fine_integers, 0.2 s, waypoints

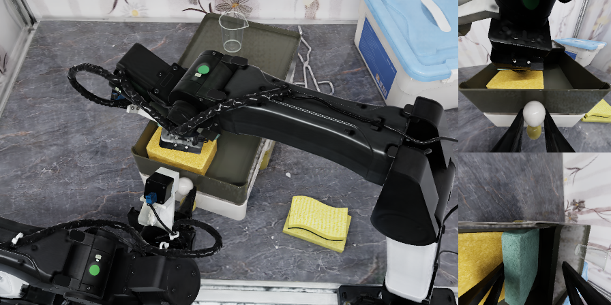R 274 65 221, 62 11 -77, 78 -19 60, 81. L 140 68 176, 93 -29 -21, -29 -96 -1, 29. Camera -146 -26 773, 52 3 -85, 4 -100 -1
27401,6519,22100,20332,17377,8246,8139,14004,6773,17576,22889,-3552,18468,2895

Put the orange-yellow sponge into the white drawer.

30088,4900,22332,19859,16759,8862,8227,14007,6781,17562,22896,-3555,18463,2442
